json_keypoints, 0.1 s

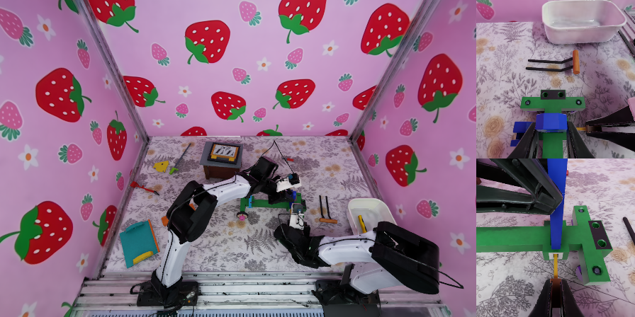R 249 -150 49, 86 -8 -50, -9 -100 1, 9. L 315 -145 112, -5 -82 -56, -100 7 -1, 28. Camera -122 61 885, 64 0 -77, -1 -100 -1
{"right": {"points": [145.4, -140.4, 108.4, 250.4, -135.5, 48.8, 247.8, -164.9, 49.0]}, "left": {"points": [321.2, -45.6, 179.8, 290.9, -142.9, 112.0, 339.1, -146.2, 112.4]}}

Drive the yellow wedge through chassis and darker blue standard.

{"right": {"points": [145.9, -141.3, 106.3, 250.4, -142.0, 46.5, 248.5, -161.9, 46.7]}, "left": {"points": [320.1, -46.4, 179.3, 302.1, -144.7, 112.2, 322.0, -146.3, 112.2]}}
